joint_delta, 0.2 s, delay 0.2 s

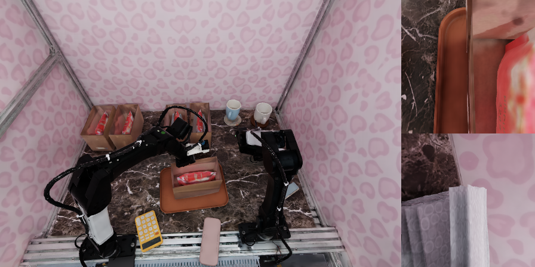R joints 3 112 63 -48 61 21, 316 -438 74, -2 -88 -48, -21 -46 86, 14. L joints -44 106 87 -47 18 38, 281 -39 145, 5 -47 -88, -100 -7 -2, 4. Camera -137 -26 881, 61 -7 -79, -10 -100 1

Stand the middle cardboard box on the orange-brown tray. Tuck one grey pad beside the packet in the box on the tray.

R496459513418511486489 L502516492483524511532
